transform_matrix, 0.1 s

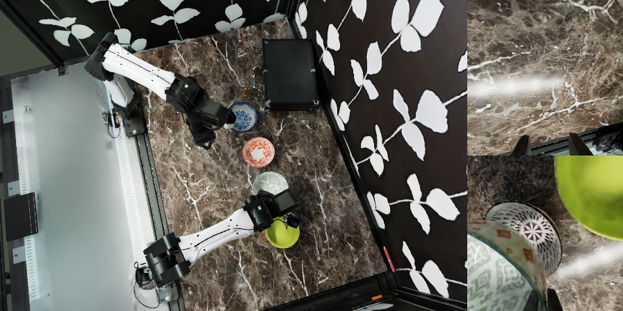R 381 -191 125, 20 25 -95, -61 -73 -32, 5. L 251 49 166, 5 -32 -95, 10 -94 32, 33. Camera 251 -294 1132, 8 27 -96, 96 -27 0
right matrix: 0.771 -0.605 0.200 0.381 -0.637 -0.729 0.250 -0.191 -0.005 -0.320 -0.947 0.125; gripper: 0.005
left matrix: 0.994 0.104 0.045 0.251 0.113 -0.940 -0.321 0.049 0.009 0.324 -0.946 0.166; gripper: 0.033

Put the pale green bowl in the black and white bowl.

right matrix: 0.771 -0.607 0.193 0.381 -0.636 -0.729 0.252 -0.190 -0.013 -0.317 -0.948 0.119; gripper: 0.000
left matrix: 0.994 0.104 0.046 0.251 0.113 -0.940 -0.321 0.050 0.010 0.324 -0.946 0.166; gripper: 0.034
